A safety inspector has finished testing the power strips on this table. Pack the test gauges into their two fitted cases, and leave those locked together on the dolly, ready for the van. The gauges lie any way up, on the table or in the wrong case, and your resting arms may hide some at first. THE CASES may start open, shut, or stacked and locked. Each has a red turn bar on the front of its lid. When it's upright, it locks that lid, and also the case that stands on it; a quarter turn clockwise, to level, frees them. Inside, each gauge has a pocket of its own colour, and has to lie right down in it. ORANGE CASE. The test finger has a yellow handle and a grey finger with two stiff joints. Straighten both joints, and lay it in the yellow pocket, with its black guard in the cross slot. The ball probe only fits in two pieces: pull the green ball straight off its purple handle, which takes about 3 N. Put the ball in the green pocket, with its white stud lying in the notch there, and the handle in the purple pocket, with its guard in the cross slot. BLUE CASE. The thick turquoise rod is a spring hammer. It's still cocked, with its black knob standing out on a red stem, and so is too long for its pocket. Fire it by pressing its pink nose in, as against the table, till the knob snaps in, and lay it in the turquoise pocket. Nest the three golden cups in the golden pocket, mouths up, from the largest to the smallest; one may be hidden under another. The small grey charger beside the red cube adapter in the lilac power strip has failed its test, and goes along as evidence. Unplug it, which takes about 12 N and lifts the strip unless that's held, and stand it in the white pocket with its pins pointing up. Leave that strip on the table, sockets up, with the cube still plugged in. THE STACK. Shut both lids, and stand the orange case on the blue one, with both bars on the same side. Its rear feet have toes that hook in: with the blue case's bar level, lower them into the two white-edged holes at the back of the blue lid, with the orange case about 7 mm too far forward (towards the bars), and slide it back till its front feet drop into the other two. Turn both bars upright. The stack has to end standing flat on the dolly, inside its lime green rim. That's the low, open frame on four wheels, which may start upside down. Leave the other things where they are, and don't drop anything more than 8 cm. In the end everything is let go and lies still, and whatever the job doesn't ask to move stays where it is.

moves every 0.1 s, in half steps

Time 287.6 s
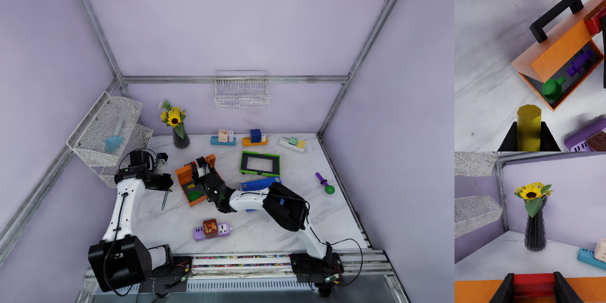C550 R462668382449499586586500551040 L435676357525586544596482480020

R478498543462498478500
R489500528470498483500
R490502524473500487500
R489506521475500488500
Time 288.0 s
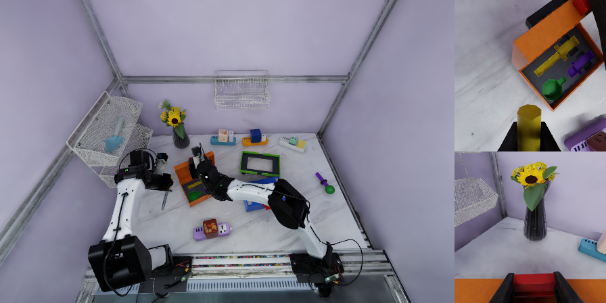C550 R459668388449518584586500552040 L435676357525586544596482480020

R484502524477498488500
R490502515483498493500
R493502512485500494500
R494502510487500495500
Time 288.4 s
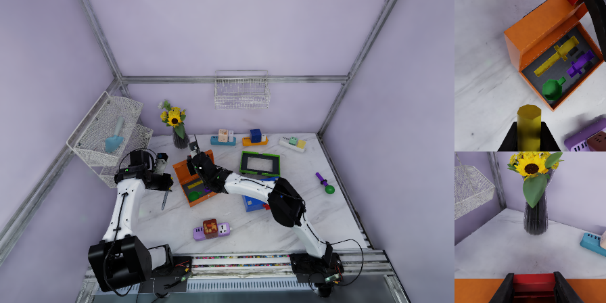C550 R457669391450528582585500552040 L435676357525586544596482480020

R490502513487500495500
R490504513487500495500
R492504514485500494500
R494502510487500495500
